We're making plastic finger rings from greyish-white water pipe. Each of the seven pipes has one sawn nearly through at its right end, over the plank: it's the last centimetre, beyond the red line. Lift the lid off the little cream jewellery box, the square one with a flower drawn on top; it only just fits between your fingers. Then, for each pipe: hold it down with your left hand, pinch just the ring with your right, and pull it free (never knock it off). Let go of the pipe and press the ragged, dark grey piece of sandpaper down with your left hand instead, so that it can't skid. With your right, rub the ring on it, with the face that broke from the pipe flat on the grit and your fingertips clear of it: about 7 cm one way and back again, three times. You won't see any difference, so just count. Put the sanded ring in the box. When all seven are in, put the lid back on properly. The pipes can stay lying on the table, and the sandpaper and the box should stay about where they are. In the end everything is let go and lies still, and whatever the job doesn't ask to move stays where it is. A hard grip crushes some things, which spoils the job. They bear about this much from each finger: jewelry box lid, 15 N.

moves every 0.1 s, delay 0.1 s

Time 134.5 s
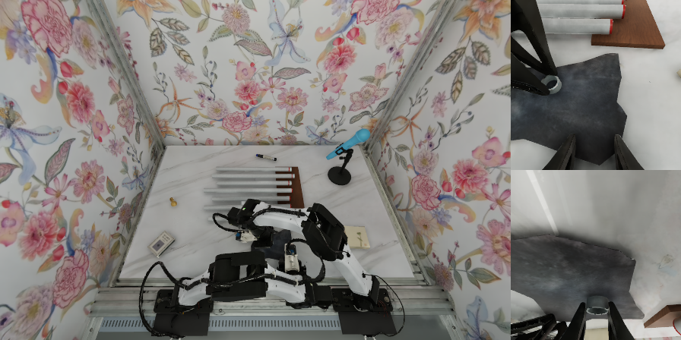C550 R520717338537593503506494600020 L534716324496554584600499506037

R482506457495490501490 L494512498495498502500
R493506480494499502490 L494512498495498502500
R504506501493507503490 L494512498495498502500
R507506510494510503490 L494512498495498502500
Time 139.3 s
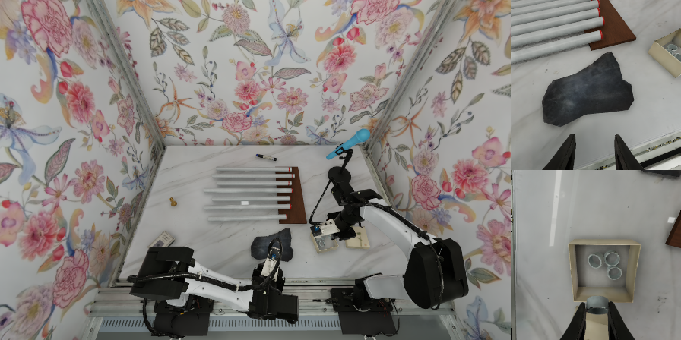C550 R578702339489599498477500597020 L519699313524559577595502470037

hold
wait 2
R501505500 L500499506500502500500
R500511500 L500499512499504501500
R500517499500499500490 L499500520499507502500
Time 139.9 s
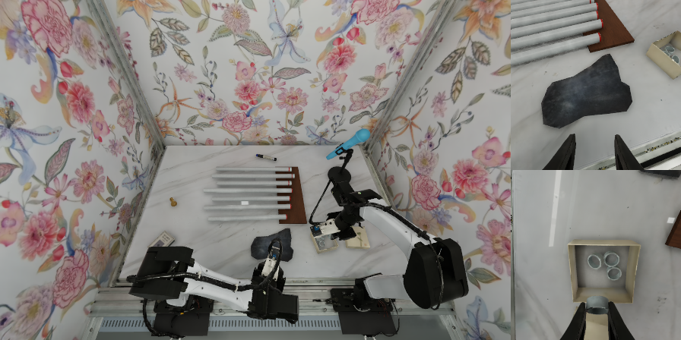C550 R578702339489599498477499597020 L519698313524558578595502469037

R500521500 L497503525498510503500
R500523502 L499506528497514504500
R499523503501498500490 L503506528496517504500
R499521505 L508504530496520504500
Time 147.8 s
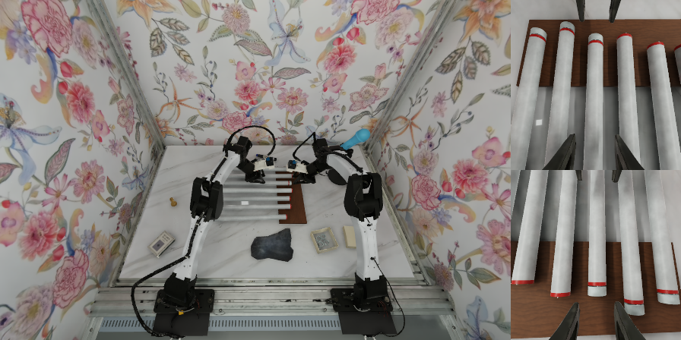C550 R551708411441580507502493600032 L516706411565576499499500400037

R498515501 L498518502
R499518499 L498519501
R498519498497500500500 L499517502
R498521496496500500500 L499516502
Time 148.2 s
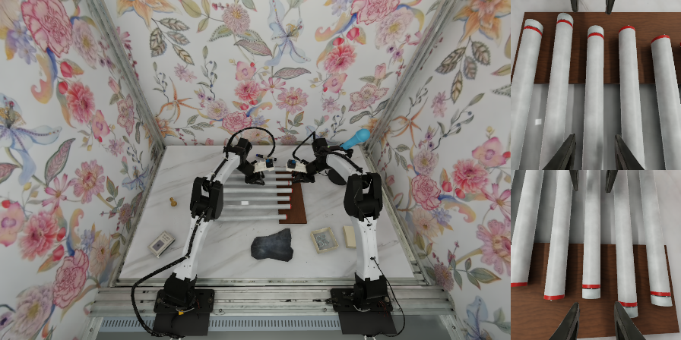C550 R550708412440580509502490599032 L515710411565576499499500400037

R497522496496500500500 L499516502
R498522495495500500500 L499514501
R497524495495500499500 L499510501
R497524494495500499500 L499508501
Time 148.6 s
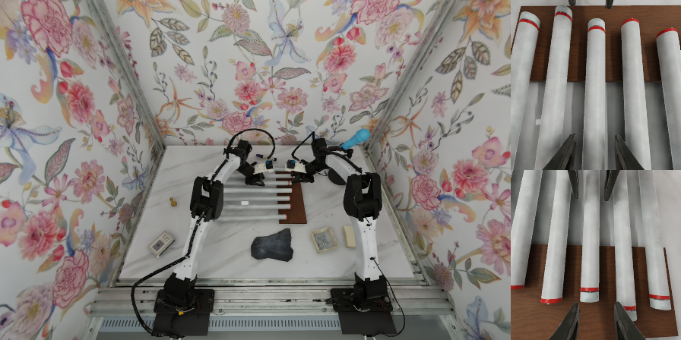C550 R549708413440579509501489599032 L515712411565576500499500400037

R497523495495500499500 L499508500
R499521495495500499500 L499508500
R501521495495501499500 L499508500
R502520496495501499500 L499506500
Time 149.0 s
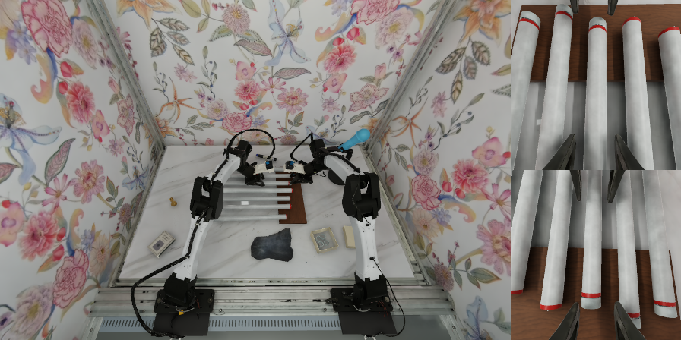C550 R548709412440579509500490599032 L516712412565576500499501400037

R502518496496501499500 L499505500
R502518496496501499500 L499504500
R502517496496501499500 L499503499
R502513496497501500500 L500502500
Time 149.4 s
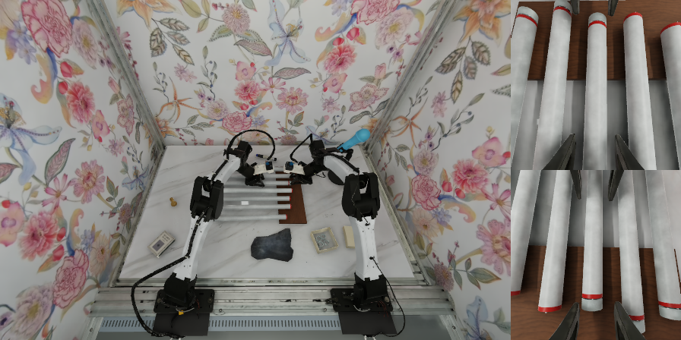C550 R548712412440580507501491600032 L515713412565576500499501400037

R501507498
hold
R501497502
R501497502
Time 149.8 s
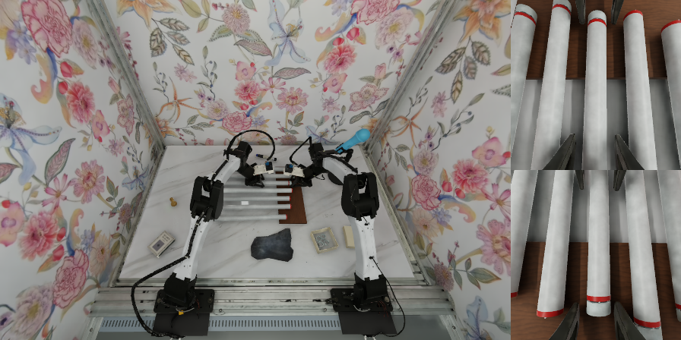C550 R548715411440580506501494600032 L515714411564576500499501400037

R500497501
R499497500
R499498500
R500498501
R500498500
R500498500
R499498500
R500498500 L500502499
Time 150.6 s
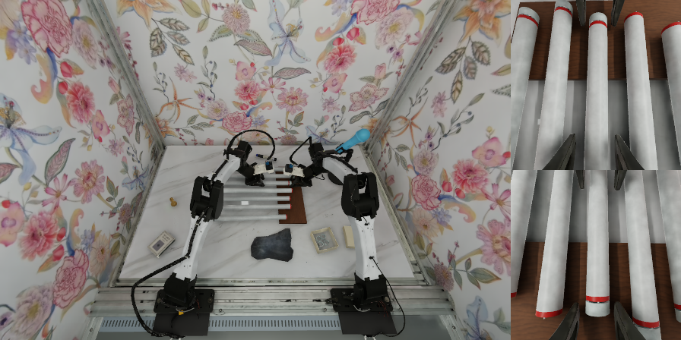C550 R548715411440580506501494600032 L515713412565576501499502400037

R500498500 L500502498
L499502498
L500504498499500500463
R501498501 L500506497499500500463
R501498501500500500467 L499506497499500500480
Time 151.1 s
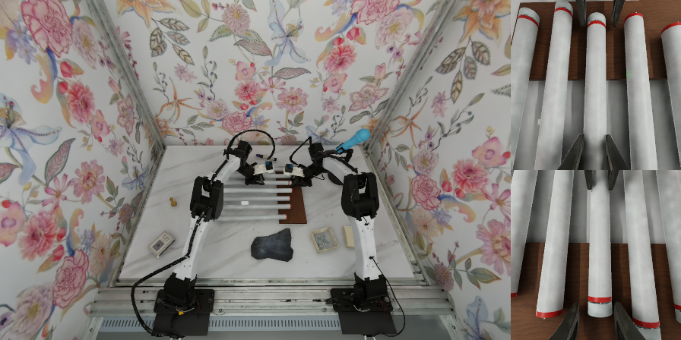C550 R548715411440580506501494600032 L515713412565576501499502400021

R501498500500499500467 L500506497499500500480
R500498499500499500480 L500506497499500500480
R500498499500499500480 L500506497
R500498500499499500480 L500506497
R503498500 L498506497
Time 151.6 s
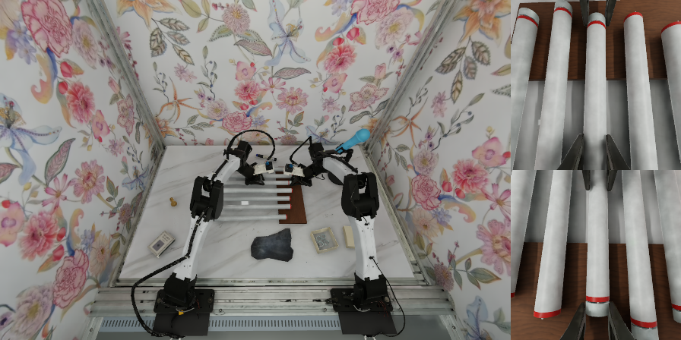C550 R548715412440580506501493600020 L515713412565576501499502400021

R506498500 L495506497
R509497500 L492506497
R513497500 L490506498
R517496501 L488506498
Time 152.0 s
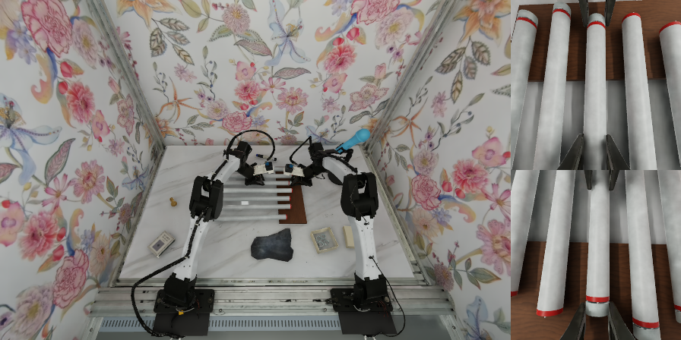C550 R548715411440580505500494600020 L515713411565576501498503400021

R520496502 L486506499
R520497503 L485506499498498502490
R518497504 L487507500498498503490
R517498505501503498490 L489507500498497504490
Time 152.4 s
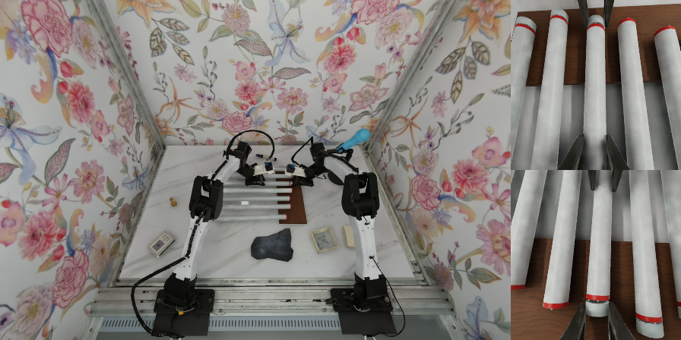C550 R549714410439579503498495600020 L516713411567574500496503400021

R516498505501503498490 L492507500498497504490
R516498505501503498490 L494507499498497504490
R516498505501503498490 L496507499498497504490
R514498505501503498490 L495507499498497504490
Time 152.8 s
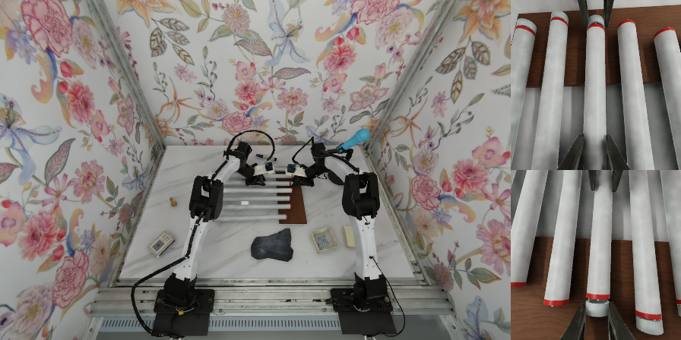C550 R550714410438579503498495600020 L517713411568574500496503400021

R511498504502502498490 L492507499497497505490
R507499504502502497490 L489507499497497505490
R505499503502501497490 L488507499497497505490
R505499503502501497490 L488507499497497505490
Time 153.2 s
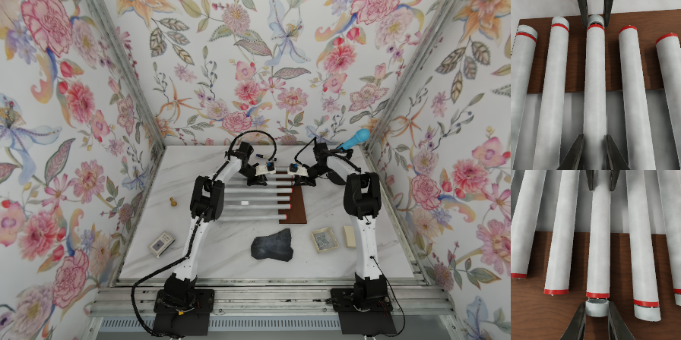C550 R552714410438578503500496600020 L519713411568573501497504400021

R504498503502501498490 L488507499497497505490
R503498503 L489506499497498504490
R492497498 L492505499498498503490
R484499495500497502490 L494505499499499503490
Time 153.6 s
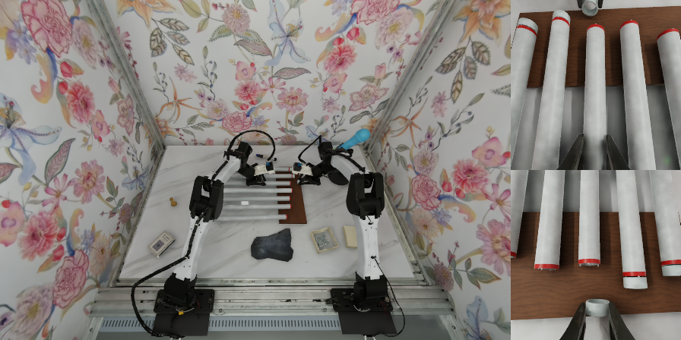C550 R559714413442581508504494600020 L517713411568574501498503400021

R482500493499496503490 L496505499499499503490
R486501494499497502490 L496505499499499503490
R492500496499499502490 L496505499499499503490
R498500498 L496505499499499503490
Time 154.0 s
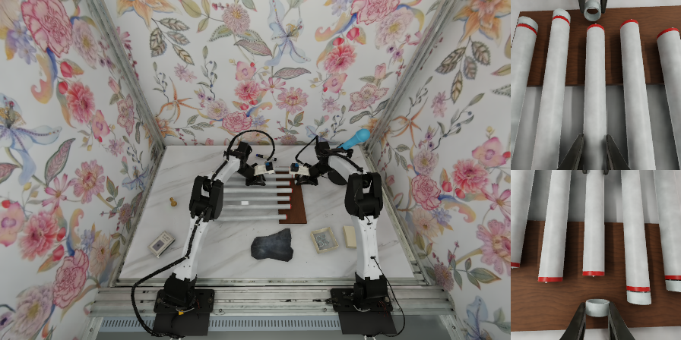C550 R555714412442581507501493600020 L517713411568574501498503400021

L496504499499499503490
R500497501 L496504499499499503490
R499498501 L496504499499499503490
L496504499499500503490
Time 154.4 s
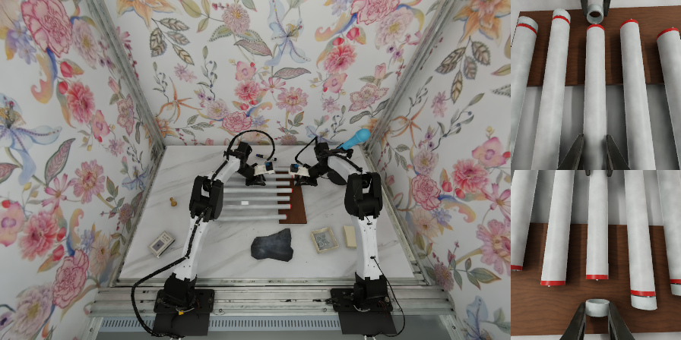C550 R554714411441581505501494600020 L517713411568574501498503400021

L497504499499500503490
L497504499
L499505499
L500505499
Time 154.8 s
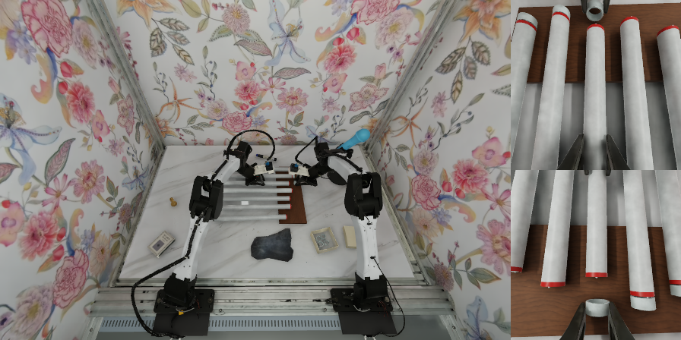C550 R554714411441580506501494600020 L516713411566575500498502400021

L500505499
R500493499 L500505499500500500514
R500486497 L500505500500500500511
R505480491500500498490 L501497500500500500509
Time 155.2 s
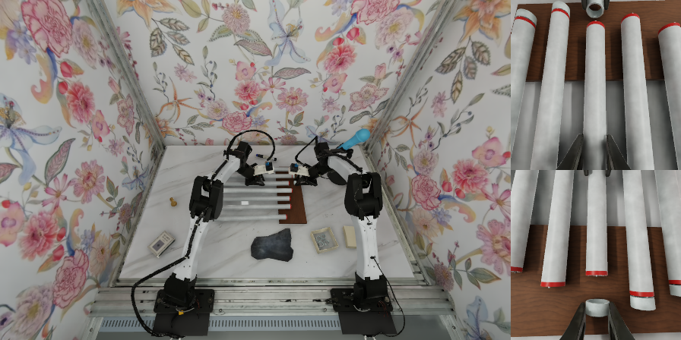C550 R554714411440580506501494600020 L514715411563578500500501400027

R510477484499500496490 L513474502502503492500
R514480475497501493490 L514464502502503492500
R518486468496502490490 L517454502503503490500
R518494464495502486490 L520446503504503488500
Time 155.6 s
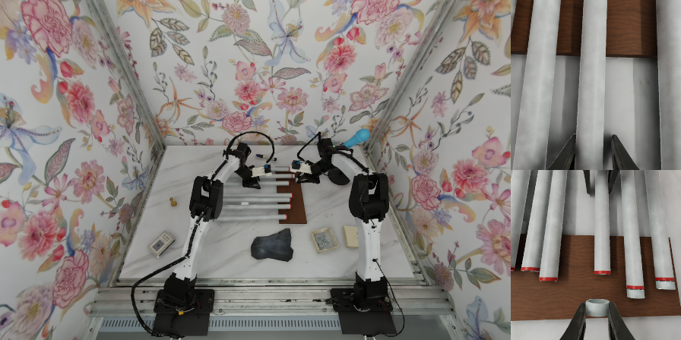C550 R554705408441580508501491600020 L511718410557583499501498400032

R517499463495503484490 L522440504506504486500
R513503464495503483490 L524442498507499485500
R510507463495504482490 L524448489507495484500
R507509463496503482490 L525449479508489483500
